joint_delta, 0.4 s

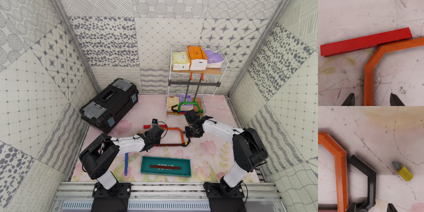R joints 28 98 63 -41 6 26, 313 -159 62, 24 1 -97, 2 -100 -1, 37. L joints -45 93 45 -6 -24 -27, 309 85 64, 65 -10 -76, -17 -99 -1, 43. Camera -119 62 894, 63 -1 -78, 0 -100 1

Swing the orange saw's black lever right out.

R500500500500500500501 L501496486503501504499
